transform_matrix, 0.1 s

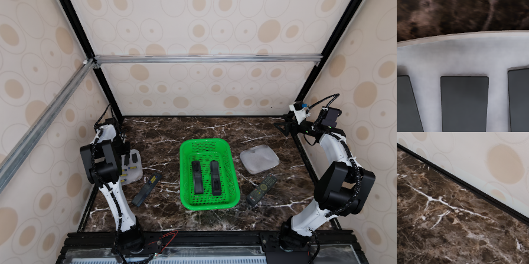R 455 -339 274, 71 62 -34, 66 -75 0, 75. L 402 451 49, 3 1 -100, 22 -98 0, 39. Camera -129 65 881, 65 -1 -76, -1 -100 1
right matrix: 0.256 0.661 0.705 0.455 0.231 -0.750 0.620 -0.339 0.939 0.004 -0.345 0.274; gripper: 0.075
left matrix: 0.976 0.216 0.033 0.402 0.215 -0.976 0.010 0.451 0.034 -0.003 -0.999 0.049; gripper: 0.039

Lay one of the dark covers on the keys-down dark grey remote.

right matrix: 0.259 0.661 0.705 0.455 0.230 -0.750 0.620 -0.339 0.938 0.002 -0.346 0.274
left matrix: 0.977 0.215 0.010 0.401 0.215 -0.977 0.002 0.452 0.010 0.000 -1.000 0.026; gripper: 0.040
